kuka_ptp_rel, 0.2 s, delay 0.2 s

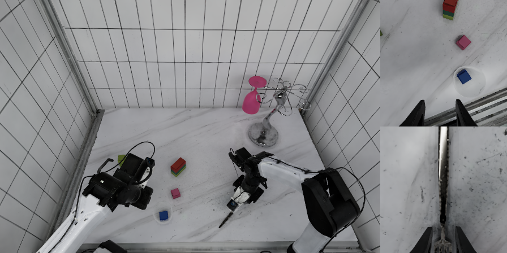R joints 26 98 59 -54 -8 -107, 232 -159 24, -11 9 -99, 71 70 -1, 30. L joints -28 56 57 -69 -3 -5, 186 213 171, 34 -13 -93, -39 -92 -1, 36. Camera -130 60 897, 65 -1 -76, 0 -100 1

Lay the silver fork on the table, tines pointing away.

R: PTP_REL {A1 0.44, A2 -2.55, A3 0.33, A4 -1.11, A5 0.10, A6 14.72}
R: GRIP(30.7)
L: GRIP(36.4)
